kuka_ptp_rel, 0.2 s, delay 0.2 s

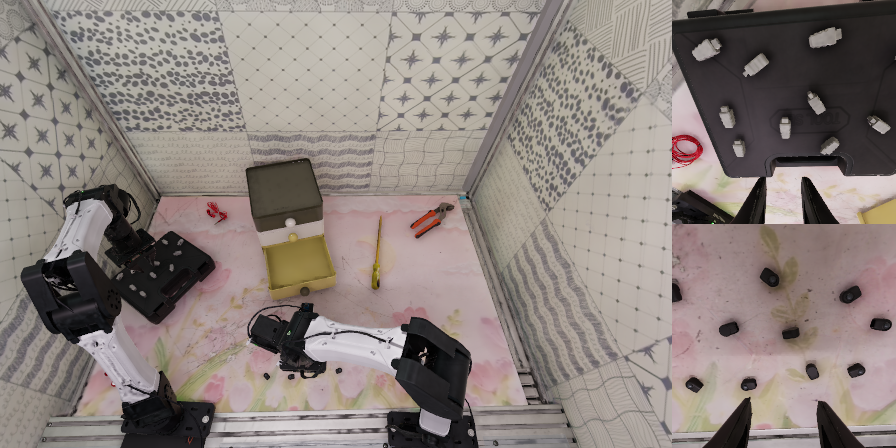R joints 71 101 70 -56 9 70, 127 -7 75, 14 0 -99, 1 -100 0, 47. L joints 22 113 101 -81 -1 -33, 334 445 133, -6 -2 -100, 82 -57 -4, 27. Camera -91 -79 908, 61 2 -79, 4 -100 1

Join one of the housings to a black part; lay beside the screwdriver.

R: GRIP(48.3)
L: PTP_REL {A1 -0.01, A2 -0.29, A3 -0.33, A4 0.38, A5 -0.01, A6 0.04}
L: GRIP(27.3)
